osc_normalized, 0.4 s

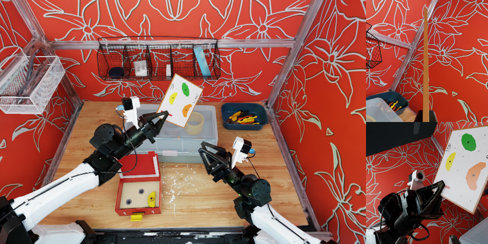R 205 -117 350, 48 71 52, 85 -23 -47, 35. L 303 7 402, 58 -78 24, -78 -44 44, 4. Camera -132 -56 877, 64 1 -76, 0 -100 -1

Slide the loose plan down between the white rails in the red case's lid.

[-0.082, 0.032, -0.029, -0.332, -0.294, -0.018, 0.23, -0.062, 0.102, -0.036, 0.358, -0.239, -0.134, 1.00]
